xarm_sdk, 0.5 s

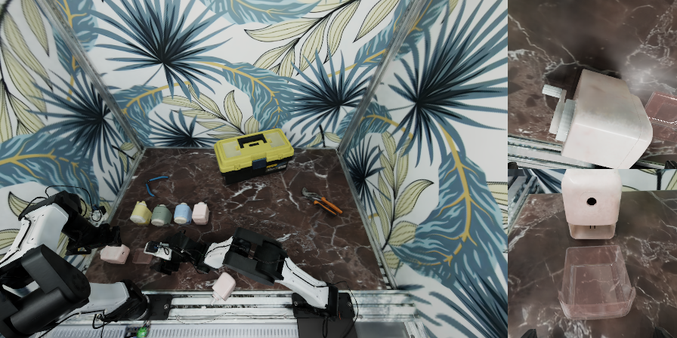R 155 289 26, 4 92 -39, 100 -4 0, 76. L 164 443 109, -10 -1 -99, 26 -96 -2, 92. Camera -42 -63 801, 62 -2 -78, -1 -100 1
right.set_servo_cartesian([154.7, 289.2, 25.5, 179.6, -67.1, 88.0])
right.set_gripper_position(693)
left.set_servo_cartesian([164.0, 443.1, 109.3, -178.9, 5.7, 15.5])
left.set_gripper_position(842)

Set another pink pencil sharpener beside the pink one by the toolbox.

right.set_gripper_position(700)
left.set_servo_cartesian([164.8, 443.5, 124.9, -180.2, 4.3, 39.8])
left.set_gripper_position(849)
